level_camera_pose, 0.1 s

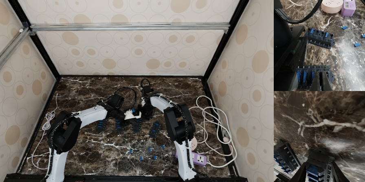R 5 898 488, -42 91 -4, 90 41 -17, 44. L -14 860 435, 77 63 -10, -14 1 -99, 4. Camera 929, -1 79 62, 100 1 0
R501725372458591496590541483044 L497715359577563490486501401004

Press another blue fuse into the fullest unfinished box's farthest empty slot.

R502725372460592496591538482038 L495723357573567487488494401000
